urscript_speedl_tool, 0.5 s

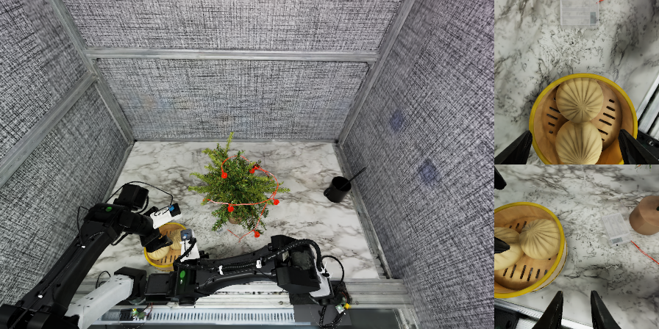R -165 744 230, -16 71 68, 97 0 23, 27. L -276 733 302, 36 92 19, 48 0 -88, 85. Camera 860, 1 77 64, 100 -1 0

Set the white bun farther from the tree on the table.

speedl(in_tool([0.002, 0.005, 0.002, -0.03, 0.02, 0.04]), a=5) # right
rq_move(180) # right
speedl(in_tool([-0.009, 0.008, 0.011, 0.00, 0.00, 0.00]), a=5) # left
rq_move(25) # left
